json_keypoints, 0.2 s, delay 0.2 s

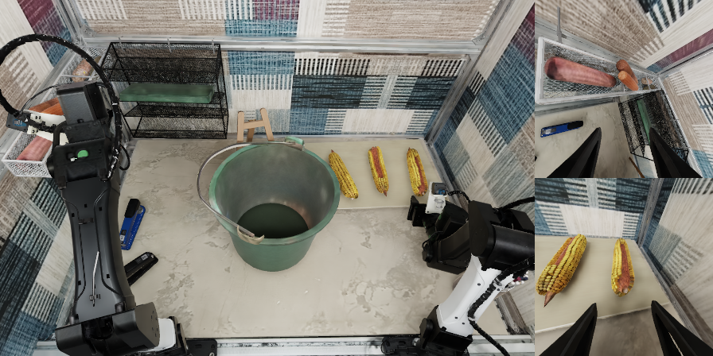R 408 -416 59, 94 -19 -29, -16 -98 14, 72. L 347 462 429, 69 60 -40, 66 -30 69, 60. Camera -147 94 885, 62 -2 -79, -2 -100 1
{"right": {"points": [296.1, -392.9, 94.1, 415.9, -371.1, 52.8, 401.1, -461.3, 65.6]}, "left": {"points": [263.5, 389.6, 477.2, 372.8, 449.8, 456.6, 320.2, 473.6, 401.6]}}

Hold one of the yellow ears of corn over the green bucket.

{"right": {"points": [296.0, -392.9, 93.9, 415.9, -371.2, 52.8, 401.1, -461.3, 65.6]}, "left": {"points": [225.1, 397.3, 473.8, 350.8, 405.4, 461.8, 317.2, 460.7, 414.6]}}
